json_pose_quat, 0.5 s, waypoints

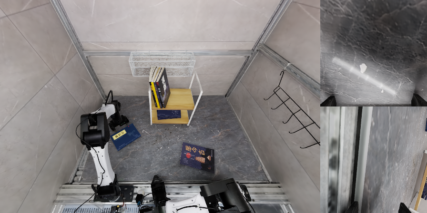R 58 85 26, 78 22 -58, 57 13 81, 43. L 408 359 13, -1 -1 -100, 61 -80 0, 85. Camera -50 65 801, 65 0 -76, 0 -100 0
{"right": {"position": [0.058, 0.085, 0.026], "rotation": [0.272, 0.550, 0.699, 0.368], "gripper": 0.043}, "left": {"position": [0.408, 0.359, 0.013], "rotation": [0.002, 0.947, 0.320, -0.004], "gripper": 0.085}}

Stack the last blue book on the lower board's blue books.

{"right": {"rotation": [0.272, 0.549, 0.700, 0.367], "gripper": 0.044}, "left": {"position": [0.335, 0.310, 0.018], "rotation": [0.003, 0.905, 0.425, 0.000]}}
